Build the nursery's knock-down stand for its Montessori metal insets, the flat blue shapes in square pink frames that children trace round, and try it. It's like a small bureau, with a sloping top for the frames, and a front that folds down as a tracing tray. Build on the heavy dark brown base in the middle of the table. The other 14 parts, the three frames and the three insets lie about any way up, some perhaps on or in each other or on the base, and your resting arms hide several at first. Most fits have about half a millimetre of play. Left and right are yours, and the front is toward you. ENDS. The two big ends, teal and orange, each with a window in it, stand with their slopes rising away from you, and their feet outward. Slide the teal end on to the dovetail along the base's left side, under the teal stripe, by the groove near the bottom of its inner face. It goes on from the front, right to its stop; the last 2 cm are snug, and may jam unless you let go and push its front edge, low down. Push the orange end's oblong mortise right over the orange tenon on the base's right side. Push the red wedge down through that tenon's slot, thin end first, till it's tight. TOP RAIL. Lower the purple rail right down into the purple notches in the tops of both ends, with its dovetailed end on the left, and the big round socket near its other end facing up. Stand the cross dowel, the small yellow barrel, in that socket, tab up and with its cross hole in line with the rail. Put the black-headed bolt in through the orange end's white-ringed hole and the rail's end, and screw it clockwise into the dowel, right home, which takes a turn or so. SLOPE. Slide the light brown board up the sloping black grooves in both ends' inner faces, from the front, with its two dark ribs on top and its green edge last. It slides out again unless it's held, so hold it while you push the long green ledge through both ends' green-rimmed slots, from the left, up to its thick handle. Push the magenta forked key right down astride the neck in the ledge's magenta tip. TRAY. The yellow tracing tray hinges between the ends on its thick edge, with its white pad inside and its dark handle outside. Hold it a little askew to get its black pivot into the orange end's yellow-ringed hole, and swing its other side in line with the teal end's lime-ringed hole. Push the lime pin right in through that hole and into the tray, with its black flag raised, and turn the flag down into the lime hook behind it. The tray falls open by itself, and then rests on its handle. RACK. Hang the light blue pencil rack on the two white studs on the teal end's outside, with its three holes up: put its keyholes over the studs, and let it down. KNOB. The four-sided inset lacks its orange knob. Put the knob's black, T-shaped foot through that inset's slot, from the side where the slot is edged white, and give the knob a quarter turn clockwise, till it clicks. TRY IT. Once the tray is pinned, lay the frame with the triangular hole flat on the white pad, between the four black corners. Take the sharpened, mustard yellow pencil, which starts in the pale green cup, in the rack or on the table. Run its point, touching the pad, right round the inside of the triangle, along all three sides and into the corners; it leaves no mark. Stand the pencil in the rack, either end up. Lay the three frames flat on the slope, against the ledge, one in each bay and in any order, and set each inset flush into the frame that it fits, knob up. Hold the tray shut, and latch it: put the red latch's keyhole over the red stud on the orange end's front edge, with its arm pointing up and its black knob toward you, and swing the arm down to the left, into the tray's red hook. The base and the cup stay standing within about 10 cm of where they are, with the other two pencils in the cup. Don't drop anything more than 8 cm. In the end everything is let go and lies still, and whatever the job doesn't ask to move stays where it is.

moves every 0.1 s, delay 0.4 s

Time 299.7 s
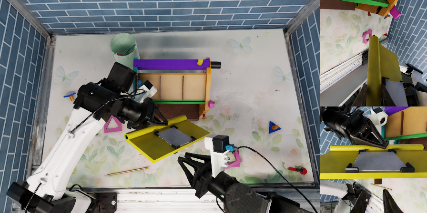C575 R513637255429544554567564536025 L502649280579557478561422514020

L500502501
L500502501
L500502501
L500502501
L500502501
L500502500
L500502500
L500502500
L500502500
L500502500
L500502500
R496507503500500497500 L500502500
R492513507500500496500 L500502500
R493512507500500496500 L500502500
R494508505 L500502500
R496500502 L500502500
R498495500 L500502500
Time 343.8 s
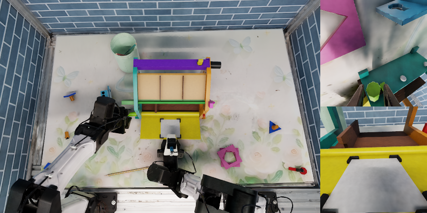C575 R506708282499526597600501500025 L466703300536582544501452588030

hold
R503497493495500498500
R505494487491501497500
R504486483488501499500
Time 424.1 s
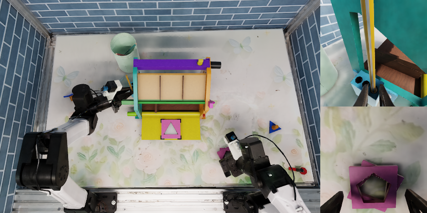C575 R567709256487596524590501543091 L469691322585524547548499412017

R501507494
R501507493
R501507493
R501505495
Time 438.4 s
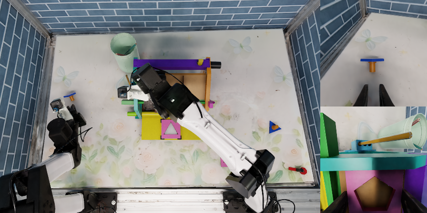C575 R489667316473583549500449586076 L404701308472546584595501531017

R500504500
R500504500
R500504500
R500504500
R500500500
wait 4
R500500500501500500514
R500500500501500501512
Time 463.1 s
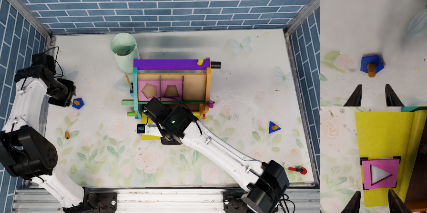C575 R507688278495600505500495600041 L406699316502600503526497596035

R502502497 L499498500
R501500499 L499498500
L500498500
L500498500
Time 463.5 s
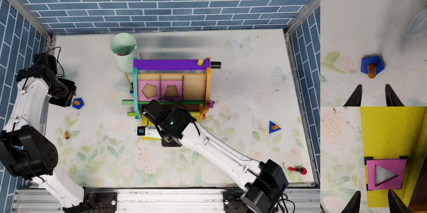C575 R508690275498600502500498600041 L406700316500600503527497596035

hold
L500498500
hold
L500498500
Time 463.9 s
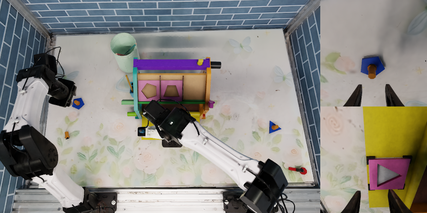C575 R508690275498600501500499600041 L405700316499600503527498596035

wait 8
R499505501 L500504500
R498511501 L500511501500501499500
R499517501 L500516500
R500522500 L501519501
R500523500 L501522502499501499500
R499523501 L501523503
R499519501501500500500 L501522504
R499516501 L501524500
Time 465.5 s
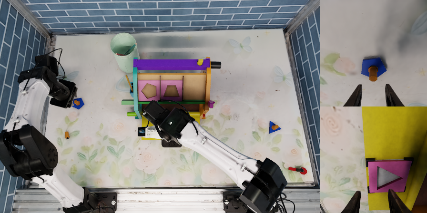C575 R508695275499600500500500600041 L406703314499600502527498596035

R499511500 L501522499497501499500
R501508500 L501520499497501498500
R501506500 L502517500497501498500
R501505500 L502516499497501498500
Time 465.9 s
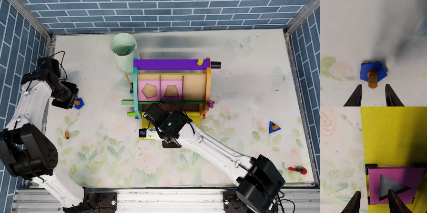C575 R508700275499600500500500600041 L406706315499600504527497596035

R501503500 L502516499497501498500
R501503499 L502516498497501498500
R502503499 L502516498496501498500
R502503499 L502513498497501499500
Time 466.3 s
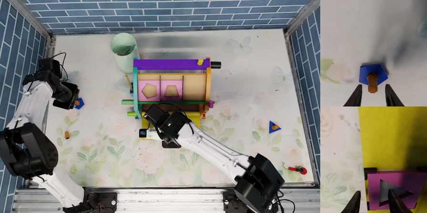C575 R508701275498600500500500600041 L405706315499600504527496596035

L502507499
hold
hold
hold
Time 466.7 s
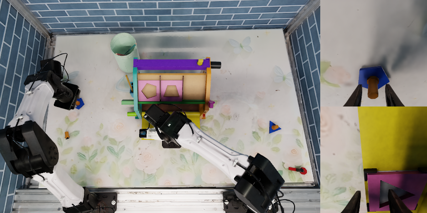C575 R509702275499600500500500600041 L406710315500600501528499596035

hold
hold
R500499500500501499460 L500499500500500500465
R500498500500501499460 L499499500500499500465
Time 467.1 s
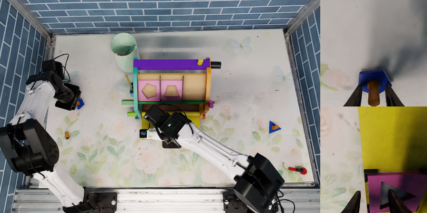C575 R509702275499600500500500600041 L406711315500600501528499596035

R500498500500500500482 L500499500500500500486
R500499500500500500485 L500499500500500500487
R500499500500500500485 L500499500500500500487
R500498501500500500485 L500499500500500500487
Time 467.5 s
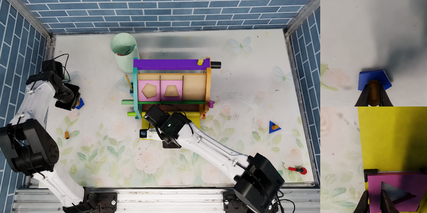C575 R509702275499600501500499600016 L406711315500600501528499596014

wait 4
R501482499500498500490 L499482500500501501490
R501466498500496500490 L498465501501502502490
R510449504503493500490 L504451505503511505490
R519438510507490500490 L510442510507520509490
R526432506508486500490 L520443510508529512490
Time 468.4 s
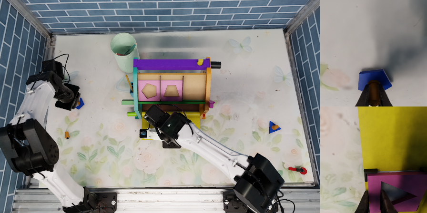C575 R509700275500600500500500600016 L406710314500600500528500596014

R529428502509483501490 L526448511508535514490
R530431496509481501490 L526454511507537515490
R530434492509480500490 L524458512507537515490
R530434493512481502490 L522453514508537517490
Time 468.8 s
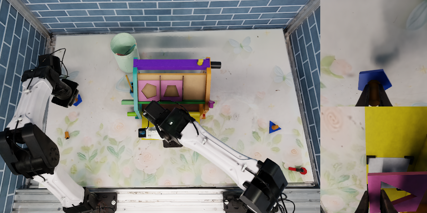C575 R511686276499600503493497600016 L409698317496600505542497591014

R529432498515483505490 L523447516510537518490
R516444512520491513490 L524441518511537519490
R500457525523498520490 L524439517512537519490
R492484543522508518490 L523441516511534518490
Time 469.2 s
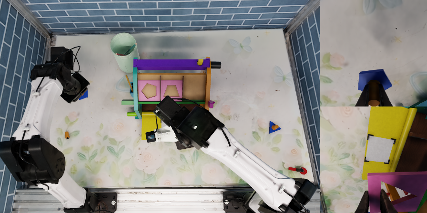C575 R520663274495599514476486596016 L421687320488598515576500565014

R487505557520516514490 L521445514511531518490
R497514565519521505490 L517451513510526516490
R507513566519523498490 L514457511509521514490
R512509558517521496490 L509463509508515511490
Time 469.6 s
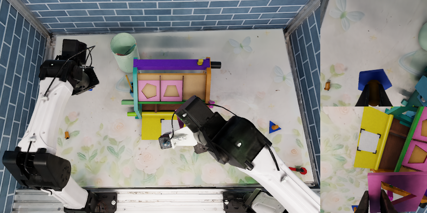C575 R524651277482594529477468592016 L431674324483595527593506536014

R513506549515518496490 L506467508508511509490
R508505537512512498490 L503473506507508507490
R504506529509508500490 L502476505507506506490
R500508522507505501490 L502477505507505505490
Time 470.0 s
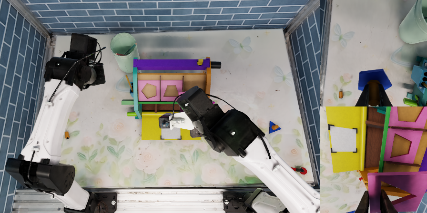C575 R526658295493589544494455589016 L438664327480591537598517512014

R499509518505503502490 L502476506508504504490
R498509515504502502490 L501477506508502502490
R498508514504502502490 L500477506508501502490
R498505512504502502490 L499478506508500501490
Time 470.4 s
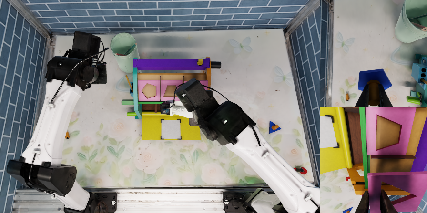C575 R528661300499587549499451587016 L439662328479590539598521505014

R497503511504501502490 L499478505508500501490
R497501510504501502490 L499479505508500501490
R498501510504501502490 L499479505508500501490
R498502510504501502490 L499481505507500501490
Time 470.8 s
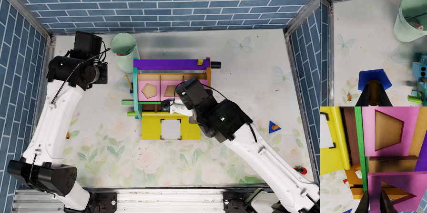C575 R529663301500587549500451587016 L440662328479589539598522503014

R498502510504501502490 L500486505506500501490
R498500509503501501490 L501494505503500500490
R498498507503501501490 L501500504
R498498504 L500503502
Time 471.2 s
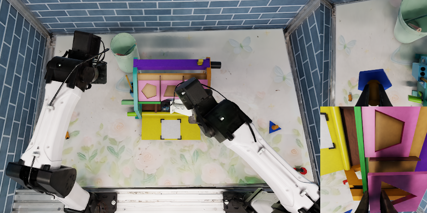C575 R528663302499587549500451587016 L439657328478587543597522504014

R499498502 L500504502
L500505501
L500505501
L500505501
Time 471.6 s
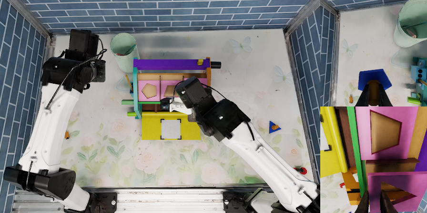C575 R528664304499586551501449586016 L439655329478586546597522505014

L500505501
L500505500
L501505500
L501505500
L501504500
L500503500
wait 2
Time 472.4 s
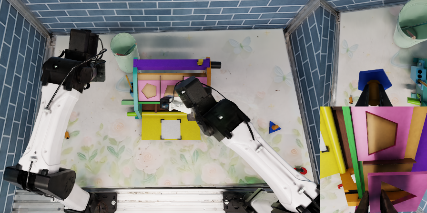C575 R528663304499585552501448585016 L439656329478586546597522505014

hold
R502506501499499499490
R503512502498499499490
R502512502
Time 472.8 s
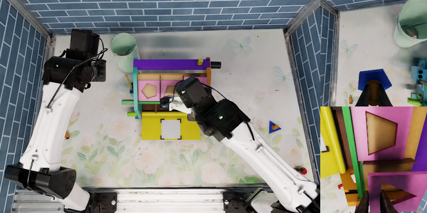C575 R528664304499585552502448585016 L440656329478586545597522504014

R501508503
R498503504
R497502503
R497502503
R497503503
R497503502
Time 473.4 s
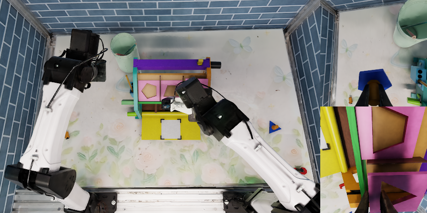C575 R529666304500586551502449586016 L440657329478587545597522504014

R498503501
R499503500
R499502500
hold
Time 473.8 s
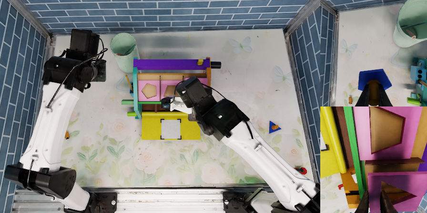C575 R529666305500586551501449586016 L440657329478587545597522504014

hold
hold
hold
hold
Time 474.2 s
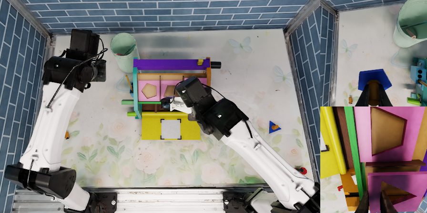C575 R528667305499586550500450586016 L440657329478587545597522504014

R500501501
R500502501499500500490
R500504502
R500506503
R500506504
R499506504
R500507504
R500507504
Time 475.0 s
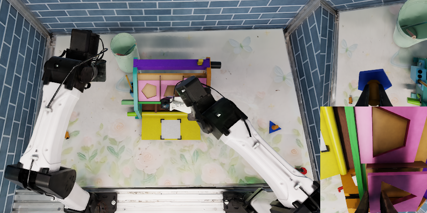C575 R528668305499587550500450587016 L440657329478587545597522504014

R500507504
R499508504
R499508504
R499508505
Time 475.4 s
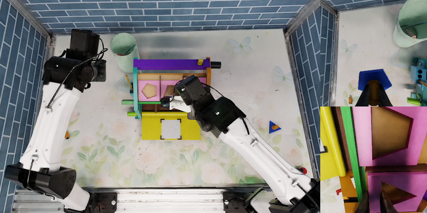C575 R529669306499587550501450587016 L440657329478587545597522504014

R499508505
R499506504
R499504502
R499504502
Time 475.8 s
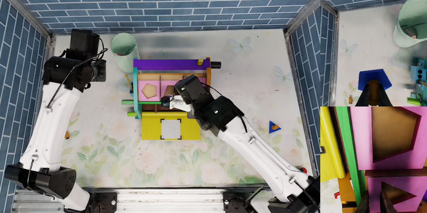C575 R529672307500587549500451587016 L440657329478587545597522504014

R500504502
R500504502
R499504502
R500500500
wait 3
R500500500500500500514
R500500500500500500511
R500500500500500500509
hold
hold
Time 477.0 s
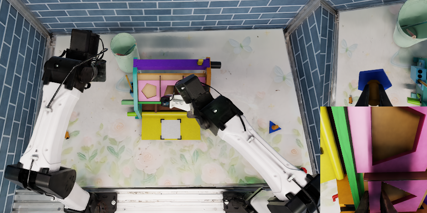C575 R529672308499587550500450587017 L440657329478587545597522504014

hold
hold
hold
hold
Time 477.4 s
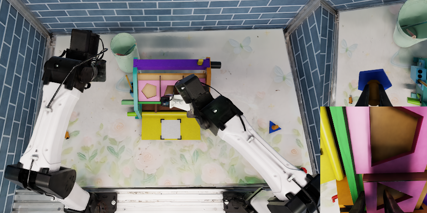C575 R528672308499587550501450587027 L440657329478587545597522504014

hold
R500485488499501500500 L509497496500502501490
R499470477 L519493492500505501490
R511463477493509503500 L535487485501509501490
R525460479488518506500 L547480480502512501490
R540461485484527510500 L555477475503515500490
R550469488480533511500 L558476473505516500490
R557490488477533510500 L560482473505516499490
R559508486475530510500 L561490473505516499490
